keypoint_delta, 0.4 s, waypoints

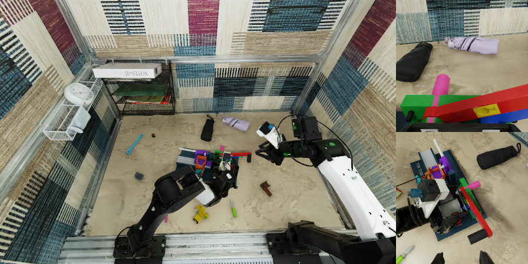R 237 598 395, -59 68 43, 60 2 80, 32. L 129 788 463, 21 19 96, 98 -1 -21, 77. Camera 863, -1 78 63, 100 1 0

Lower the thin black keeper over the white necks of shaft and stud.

R500500500497499496503499503 L502499499495497502503498500
